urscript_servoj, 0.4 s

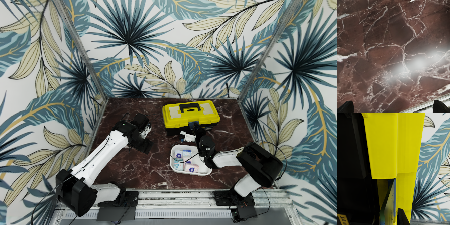R joints 39 93 25 63 33 -87, 365 -122 163, 99 12 -9, 9 1 100, 11. L joints -28 75 68 -71 -1 -3, 223 191 173, 17 -8 -98, -43 -90 0, 88. Camera -109 59 880, 63 -2 -78, -1 -100 2
servoj([0.6868, 1.6242, 0.4398, 1.0988, 0.5756, -1.5229]) # right
rq_move(223) # right
servoj([-0.4876, 1.3057, 1.1881, -1.2473, -0.0110, -0.0442]) # left
rq_move(6) # left

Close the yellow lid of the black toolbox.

servoj([0.7171, 1.6259, 0.4360, 1.0656, 0.5908, -1.5105]) # right
rq_move(186) # right
rq_move(5) # left
